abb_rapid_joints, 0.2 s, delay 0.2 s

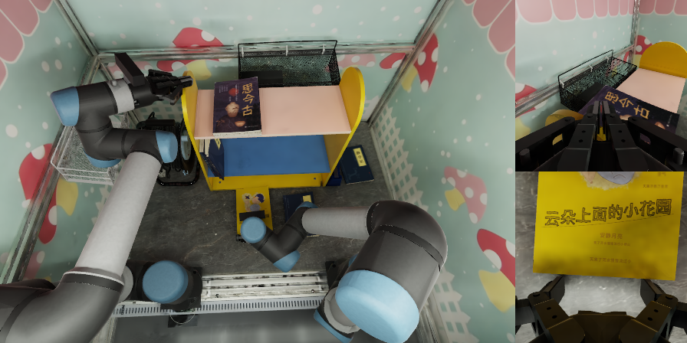R joints -132 -83 144 -156 -98 44, 167 30 23, 16 -4 -99, 7 -100 5, 85. L joints -187 -106 114 -164 -134 19, 466 211 553, 56 -77 -29, -81 -59 -1, 4. Camera -103 46 1075, 48 -3 -88, -4 -100 1
T_ROB_R: MoveAbsJ [-131.9,-82.5,144.0,-155.8,-98.2,43.5], vmax, fine, tool0;
T_ROB_R: g_MoveTo 84.9;
T_ROB_L: MoveAbsJ [-186.7,-105.9,113.9,-163.8,-134.4,18.5], vmax, fine, tool0;
T_ROB_L: g_MoveTo 3.9;

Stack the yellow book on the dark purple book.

T_ROB_R: MoveAbsJ [-124.6,-81.0,143.1,-158.2,-110.3,51.0], vmax, fine, tool0;
T_ROB_R: g_MoveTo 85.0;
T_ROB_L: MoveAbsJ [-186.7,-105.6,114.1,-163.1,-134.2,18.5], vmax, fine, tool0;
T_ROB_L: g_MoveTo 3.8;
